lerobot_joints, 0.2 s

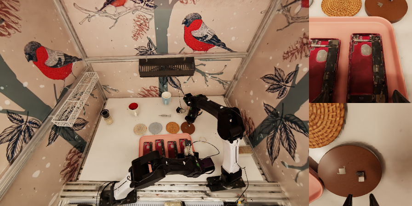R joints 14 119 95 -64 1 -37, 391 -206 67, 2 0 -100, 78 -63 1, 21. L joints -83 124 84 -37 -44 -73, 173 -115 48, 71 -6 -70, -7 -100 1, 78. Camera -104 80 863, 67 -4 -74, -11 -99 -4
{"right_j1.pos": 14.3, "right_j2.pos": 119.0, "right_j3.pos": 95.2, "right_j4.pos": -64.1, "right_j5.pos": 0.8, "right_j6.pos": -36.8, "right_grip.pos": 22, "left_j1.pos": -82.7, "left_j2.pos": 123.6, "left_j3.pos": 84.4, "left_j4.pos": -37.4, "left_j5.pos": -44.1, "left_j6.pos": -73.4, "left_grip.pos": 84}

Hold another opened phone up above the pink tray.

{"right_j1.pos": 16.3, "right_j2.pos": 107.7, "right_j3.pos": 86.7, "right_j4.pos": -67.9, "right_j5.pos": 0.8, "right_j6.pos": -37.9, "right_grip.pos": 23, "left_j1.pos": -82.2, "left_j2.pos": 110.7, "left_j3.pos": 70.6, "left_j4.pos": -35.3, "left_j5.pos": -43.5, "left_j6.pos": -71.6, "left_grip.pos": 85}
